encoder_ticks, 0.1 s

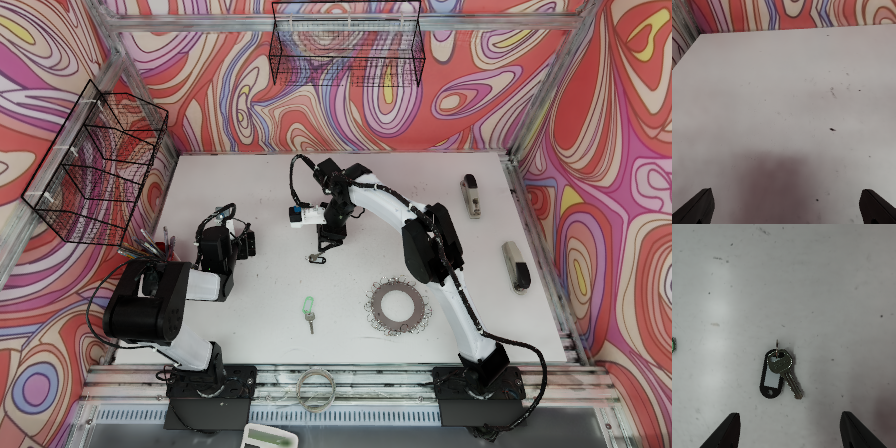R joints 38 137 121 -63 -24 -53, 352 61 76, -13 41 -90, 99 8 -11, 60. L joints -4 89 20 42 -11 1, 373 309 78, 88 13 -45, 10 -99 -10, 89. Camera -184 -1 937, 56 2 -83, 1 -100 -2
2484,3609,3425,1326,1779,1444,60,2006,3059,2277,2530,1924,2065,89

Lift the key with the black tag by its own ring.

2497,3635,3441,1302,1757,1441,60,2006,3059,2277,2530,1924,2065,89
